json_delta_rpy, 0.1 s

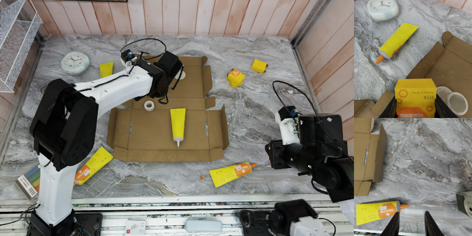R 189 -284 139, 50 4 -87, 9 -100 1, 34. L 450 131 80, 56 49 -67, 65 -76 -2, 42. Camera -5 8 702, 45 -3 -89, -2 -100 3

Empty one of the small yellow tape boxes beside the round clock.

{"right": {"grip": 0.37}, "left": {"position": {"x": 0.8, "y": 3.3, "z": 0.6}, "rotation": {"roll": 0.1, "pitch": 0.2, "yaw": -0.1}, "grip": 0.44}}
